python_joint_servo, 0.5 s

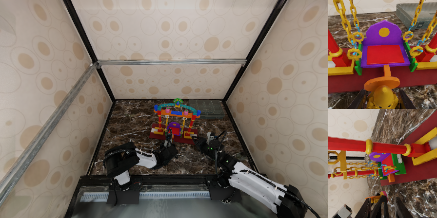R joints 39 39 12 4 6 81, 233 -143 151, 78 50 -37, -21 -35 -91, 29. L joints -66 94 31 30 -45 -27, 250 15 92, 87 -27 -40, -28 -96 3, 40. Camera -126 71 897, 65 -2 -76, -2 -100 0
right.servo_j([0.687, 0.679, 0.215, 0.077, 0.096, 1.416])
right.gripper.move(0.029)
left.servo_j([-1.152, 1.643, 0.533, 0.525, -0.790, -0.473])
left.gripper.move(0.040)

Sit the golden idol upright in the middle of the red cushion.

right.gripper.move(0.030)
left.servo_j([-1.071, 1.763, 0.632, 0.618, -0.678, -0.363])
left.gripper.move(0.026)
